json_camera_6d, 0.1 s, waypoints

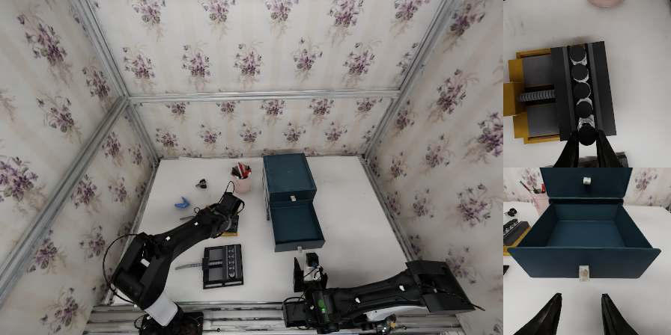R 174 318 770, -7 -47 88, 100 -7 5, 41. L -99 224 916, 2 23 97, 100 9 -4, 15. Camera 904, -2 -66 -75
{"right": {"position": [0.174, 0.318, 0.770], "rotation": [-0.038, -0.879, -0.475, 0.996, -0.069, 0.048], "gripper": 0.041}, "left": {"position": [-0.099, 0.224, 0.916], "rotation": [0.093, -0.969, 0.229, 0.995, 0.085, -0.044], "gripper": 0.015}}

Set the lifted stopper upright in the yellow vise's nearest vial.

{"right": {"position": [0.174, 0.317, 0.769], "rotation": [-0.044, -0.882, -0.470, 0.996, -0.073, 0.044], "gripper": 0.042}, "left": {"position": [-0.101, 0.227, 0.917], "rotation": [0.098, -0.965, 0.243, 0.995, 0.092, -0.037], "gripper": 0.012}}
